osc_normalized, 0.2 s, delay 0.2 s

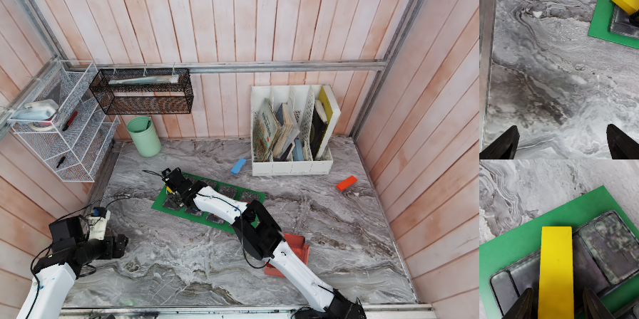R 465 155 26, 51 37 -78, 60 -80 1, 48. L 274 346 100, 56 -6 -82, -11 -99 0, 89. Camera -77 -55 889, 63 -4 -78, -9 -100 -2

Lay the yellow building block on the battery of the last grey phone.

[-0.026, -0.049, 0.235, -0.006, 0.019, -0.020, -0.11, 0.000, 0.000, 0.000, 0.000, 0.000, 0.000, -1.00]
